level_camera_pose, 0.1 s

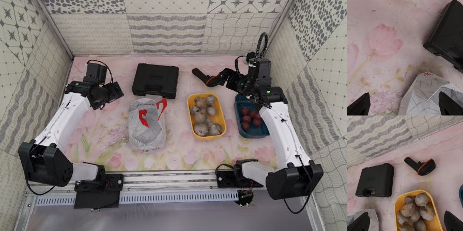R 236 645 531, -24 60 76, 90 43 -5, 93. L -265 737 502, 1 86 50, 89 -24 39, 87. Camera 925, 1 87 49, 100 -1 0
R559661383476560576590543495093 L434684375501586550589476539087

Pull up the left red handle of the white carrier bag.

R553665376479578559596528498087 L440677361511577563588463530079
